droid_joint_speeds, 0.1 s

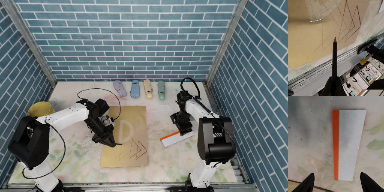R joints 3 99 69 -56 -3 70, 313 -279 70, 4 6 -100, -92 -39 -6, 75. L joints -29 101 72 -66 42 -25, 203 65 113, -39 -54 -75, 8 -83 55, 7. Camera -140 -72 862, 66 -2 -75, -2 -100 1

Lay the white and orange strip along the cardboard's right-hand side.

[0.01, -0.01, -0.02, 0.01, 0.02, 0.04, 0.19, 0.00, 0.00, -0.03, 0.01, 0.01, 0.01, 1.00]
